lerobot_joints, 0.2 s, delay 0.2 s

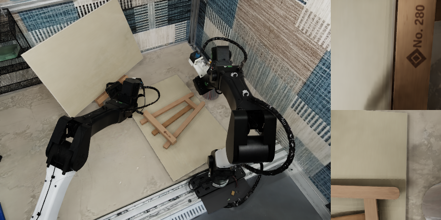R joints -21 70 54 -36 -16 -27, 322 -380 159, 63 5 -77, 16 -99 6, 12. L joints -49 146 112 -2 -54 52, 510 -66 73, 92 18 -35, -31 -21 -93, 46. Camera -209 -4 863, 54 -24 -81, -40 -92 0
{"right_j1.pos": -21.3, "right_j2.pos": 70.2, "right_j3.pos": 53.6, "right_j4.pos": -36.0, "right_j5.pos": -16.4, "right_j6.pos": -26.7, "right_grip.pos": 13, "left_j1.pos": -48.5, "left_j2.pos": 145.8, "left_j3.pos": 112.1, "left_j4.pos": -1.6, "left_j5.pos": -54.4, "left_j6.pos": 51.7, "left_grip.pos": 50}

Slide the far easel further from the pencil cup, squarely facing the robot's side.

{"right_j1.pos": -23.9, "right_j2.pos": 94.0, "right_j3.pos": 101.3, "right_j4.pos": -76.7, "right_j5.pos": -1.0, "right_j6.pos": -3.1, "right_grip.pos": 12, "left_j1.pos": -47.6, "left_j2.pos": 147.4, "left_j3.pos": 111.2, "left_j4.pos": -0.1, "left_j5.pos": -52.7, "left_j6.pos": 53.7, "left_grip.pos": 9}
